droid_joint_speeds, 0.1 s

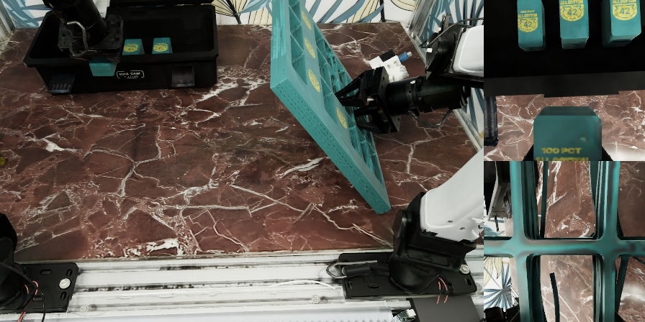R joints -17 79 40 -35 -55 6, 274 -243 111, 37 74 -56, -8 -58 -81, 50. L joints -19 99 80 -45 -11 -16, 403 201 142, 45 4 -89, 1 -100 -4, 38. Camera -201 -38 563, 62 -3 -78, -4 -100 1

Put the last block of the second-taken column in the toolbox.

[0.22, -0.11, -0.08, 0.14, 0.29, 0.20, 0.92, 0.29, 0.18, 0.20, 0.00, 0.07, 0.18, 0.72]
